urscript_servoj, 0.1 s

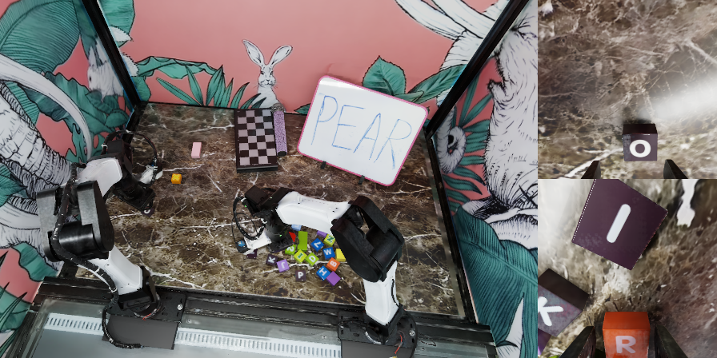R joints 54 113 74 -51 1 -65, 208 -20 19, 0 0 -100, 88 48 0, 43. L joints 19 94 57 -46 0 41, 281 396 53, 11 2 -99, -39 -92 -6, 43. Camera -140 -20 920, 54 4 -84, 10 -100 2
servoj([0.9444, 1.9763, 1.2909, -0.8865, 0.0111, -1.1333]) # right
rq_move(138) # right
servoj([0.3395, 1.6413, 0.9889, -0.7997, 0.0041, 0.7181]) # left
rq_move(136) # left

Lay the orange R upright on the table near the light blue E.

servoj([0.3420, 1.6581, 0.9667, -0.7997, -0.0096, 0.7297]) # left
rq_move(139) # left
